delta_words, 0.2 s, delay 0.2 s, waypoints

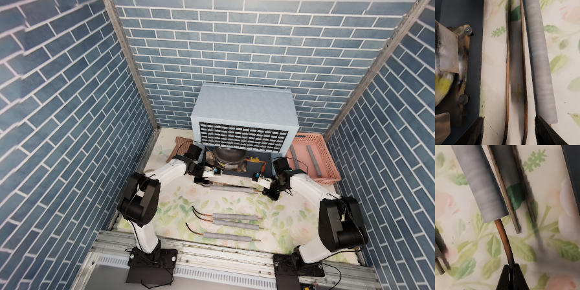R 244 840 381, -31 94 14, 44 1 90, 5. L -31 808 448, 60 79 11, -14 23 -96, 52. Camera 906, 0 77 64, 100 0 0

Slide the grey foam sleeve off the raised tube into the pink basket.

R up 9 away 14 cw 2 tipleft 1 close 5 L right 0 tipaway 0 open 1
